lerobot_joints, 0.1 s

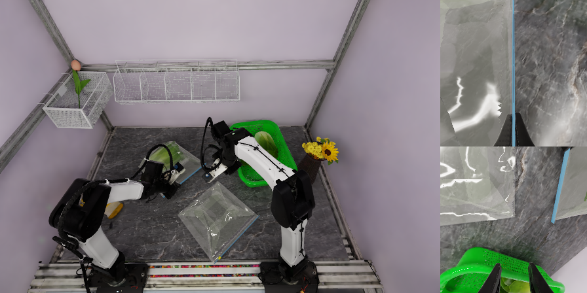R joints 32 109 101 -67 -2 -102, 352 -76 165, 18 17 -97, 70 67 25, 31. L joints -19 99 43 3 16 21, 354 133 29, 44 -45 -77, -71 -70 0, 3. Camera -127 -65 894, 63 0 -77, -1 -100 -1
{"right_j1.pos": 32.0, "right_j2.pos": 109.5, "right_j3.pos": 100.7, "right_j4.pos": -67.2, "right_j5.pos": -2.5, "right_j6.pos": -101.8, "right_grip.pos": 34, "left_j1.pos": -18.8, "left_j2.pos": 99.3, "left_j3.pos": 43.2, "left_j4.pos": 2.9, "left_j5.pos": 15.7, "left_j6.pos": 21.3, "left_grip.pos": 3}

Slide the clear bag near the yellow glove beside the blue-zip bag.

{"right_j1.pos": 32.0, "right_j2.pos": 109.5, "right_j3.pos": 100.7, "right_j4.pos": -67.2, "right_j5.pos": -2.5, "right_j6.pos": -101.8, "right_grip.pos": 33, "left_j1.pos": -26.1, "left_j2.pos": 97.2, "left_j3.pos": 41.6, "left_j4.pos": 3.6, "left_j5.pos": 11.1, "left_j6.pos": 14.8, "left_grip.pos": 0}
